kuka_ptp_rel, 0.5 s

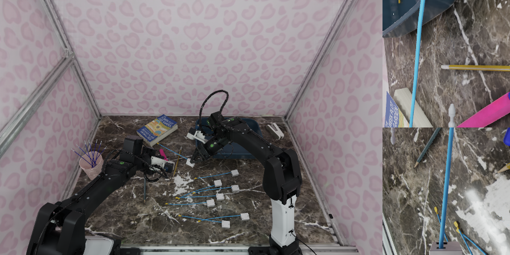R joints 26 117 103 -65 -46 -12, 328 2 161, -23 71 -66, 60 -44 -67, 15. L joints -17 76 48 -13 20 89, 347 141 153, 57 -54 -63, -66 16 -73, 1. Camera -133 39 890, 66 -3 -75, -2 -100 3

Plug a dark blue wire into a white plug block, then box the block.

R: PTP_REL {A1 -0.03, A2 -0.37, A3 -0.80, A4 0.51, A5 0.14, A6 -0.17}
R: GRIP(0.0)
L: PTP_REL {A1 -4.41, A2 3.65, A3 0.46, A4 3.84, A5 -1.91, A6 -0.76}
L: GRIP(0.0)
